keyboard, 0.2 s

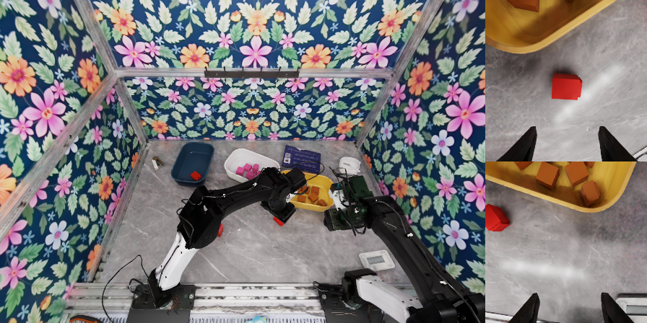R 321 735 357, -7 95 31, 99 3 13, 61. L 135 780 411, 15 98 9, 72 -5 -69, 66. Camera 875, 0 76 65, 100 0 0

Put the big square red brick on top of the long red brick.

R> d4 r1 w1 x1 L> d3 f7 w1 e1
